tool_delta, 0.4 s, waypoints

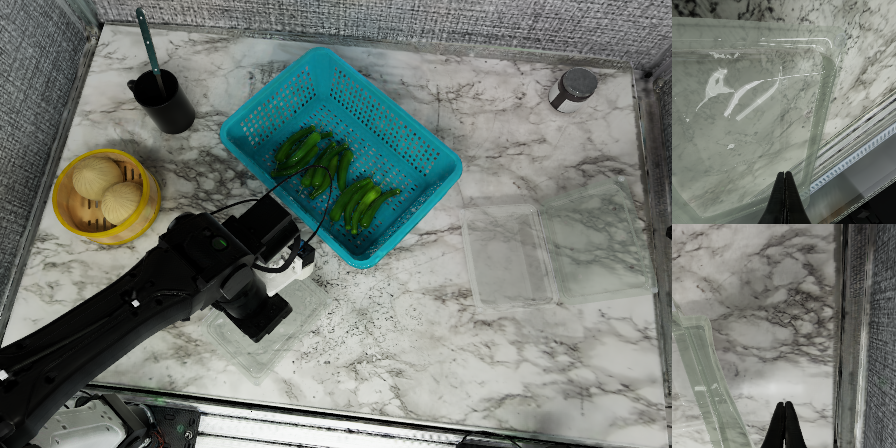R 480 590 163, -3 96 29, 99 8 -15, 0. L -105 668 43, 19 94 -29, 71 -33 -62, 0. Camera 756, 0 96 29, 100 0 0

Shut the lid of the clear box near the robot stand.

R480489566526479476500 L507498510502499500500
